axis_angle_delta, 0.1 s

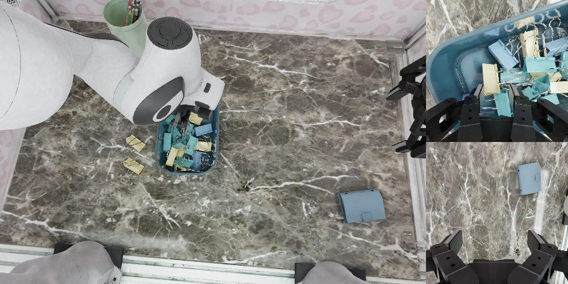R 335 -305 313, 1 1 -100, -100 -2 -1, 85. L 415 84 73, -1 0 -100, -96 27 1, 34. Camera 147 -3 754, 28 2 -96, 8 -100 0

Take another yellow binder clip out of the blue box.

left position: 0.6 -0.1 -1.3; rotation: -0.36 -0.92 0.14 0.6; gripper: 3.4
